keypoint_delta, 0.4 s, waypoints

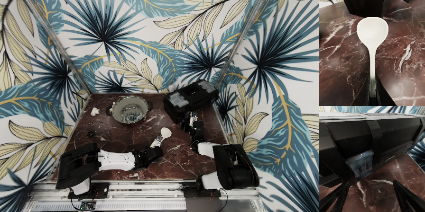R 226 704 432, 4 40 92, 100 -7 -1, 93. L -1 760 267, 35 66 66, 86 4 -51, 11. Camera 796, 1 78 62, 100 -1 0

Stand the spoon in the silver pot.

R500500500 L501473499496492509514494498
